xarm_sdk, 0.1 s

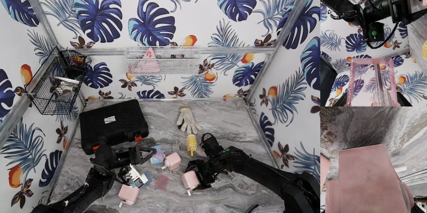R 173 -88 84, -14 60 -78, -94 -33 -8, 78. L 230 79 242, 21 -98 4, 35 4 -93, 54. Camera -96 56 872, 67 -1 -74, -2 -100 0
right.set_servo_cartesian([173.1, -88.2, 83.9, -174.0, 38.0, -66.9])
right.set_gripper_position(720)
left.set_servo_cartesian([230.5, 78.8, 242.4, -87.8, 20.7, -167.2])
left.set_gripper_position(497)

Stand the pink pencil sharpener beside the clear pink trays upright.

right.set_servo_cartesian([163.9, -86.1, 66.7, -181.1, 41.7, -75.3])
right.set_gripper_position(343)
left.set_servo_cartesian([230.6, 78.6, 242.4, -87.8, 20.7, -167.2])
left.set_gripper_position(119)
